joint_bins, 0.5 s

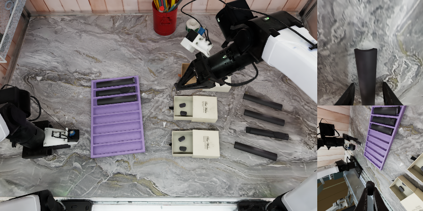R joints 21 104 90 -63 -51 7, 301 -45 200, -17 78 -61, 26 -56 -79, 10. L joints 15 81 37 -46 1 97, 192 354 13, 0 0 -100, -99 -13 0, 43. Camera 29 8 693, 40 1 -92, 0 -100 -1

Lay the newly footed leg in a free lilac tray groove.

130 125 123 132 128 131 0 128 129 130 125 128 125 0
